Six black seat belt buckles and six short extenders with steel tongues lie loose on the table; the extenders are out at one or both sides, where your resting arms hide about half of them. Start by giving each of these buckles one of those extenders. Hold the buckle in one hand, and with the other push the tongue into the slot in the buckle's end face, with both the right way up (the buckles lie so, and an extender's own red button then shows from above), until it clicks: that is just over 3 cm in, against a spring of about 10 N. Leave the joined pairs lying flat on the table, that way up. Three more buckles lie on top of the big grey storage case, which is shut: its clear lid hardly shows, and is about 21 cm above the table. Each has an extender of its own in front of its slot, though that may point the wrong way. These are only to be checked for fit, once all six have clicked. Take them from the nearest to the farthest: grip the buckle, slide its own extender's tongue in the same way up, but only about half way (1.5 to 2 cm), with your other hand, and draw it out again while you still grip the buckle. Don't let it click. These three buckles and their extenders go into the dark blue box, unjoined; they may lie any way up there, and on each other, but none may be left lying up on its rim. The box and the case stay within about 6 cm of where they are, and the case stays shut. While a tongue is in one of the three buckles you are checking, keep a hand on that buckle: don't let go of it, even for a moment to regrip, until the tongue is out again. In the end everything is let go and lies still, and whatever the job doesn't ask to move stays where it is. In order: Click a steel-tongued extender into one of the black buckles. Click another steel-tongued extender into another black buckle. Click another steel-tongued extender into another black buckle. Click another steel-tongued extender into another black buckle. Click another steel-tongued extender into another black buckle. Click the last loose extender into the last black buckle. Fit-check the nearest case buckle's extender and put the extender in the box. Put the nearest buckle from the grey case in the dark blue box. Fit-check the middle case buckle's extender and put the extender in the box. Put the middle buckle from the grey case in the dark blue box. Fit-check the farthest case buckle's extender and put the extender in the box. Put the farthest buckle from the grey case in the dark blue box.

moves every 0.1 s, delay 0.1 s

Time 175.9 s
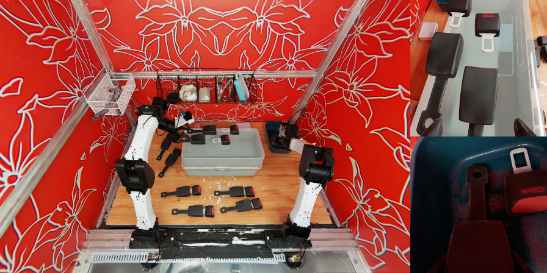C549 R614710423498574568597518482050 L482651383575565512513504401070

R499503497
R499502498
R499501499
hold
hold
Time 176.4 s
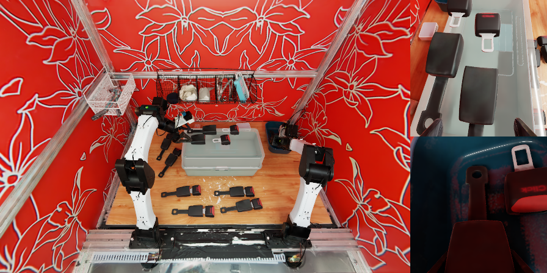C549 R614711423498575566597519482050 L482651383575565512513504401070

hold
R499498501
R500498501
R500498501
R500498501
R500498501
R499498501
R500498501501500500514
R500498501501500500512
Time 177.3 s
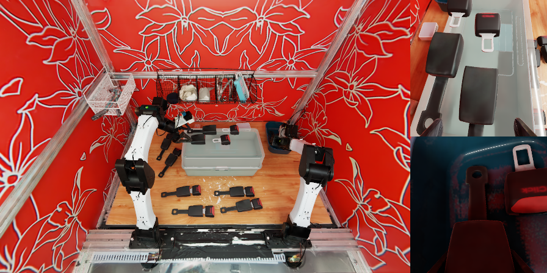C549 R613711422498575566597519482050 L482651383575565512513504401070

R500498501501500500511
hold
hold
hold
